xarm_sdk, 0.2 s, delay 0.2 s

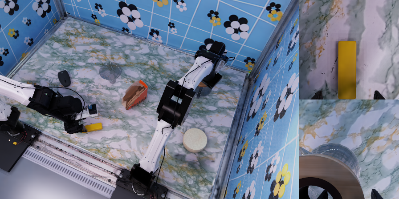R 526 -404 104, 32 -14 -94, -40 -92 0, 47. L 127 27 60, 24 -32 -91, -80 -60 0, 60. Camera -190 -422 1011, 49 21 -85, 40 -92 0
right.set_servo_cartesian([526.2, -403.5, 104.0, 179.9, -20.5, -23.6])
right.set_gripper_position(429)
left.set_servo_cartesian([127.1, 26.9, 60.0, 180.0, -23.9, -53.1])
left.set_gripper_position(548)

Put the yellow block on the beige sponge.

right.set_servo_cartesian([524.8, -403.0, 138.8, 179.8, -21.3, -23.8])
right.set_gripper_position(437)
left.set_servo_cartesian([136.3, 16.5, 29.8, 180.0, -23.9, -53.0])
left.set_gripper_position(545)
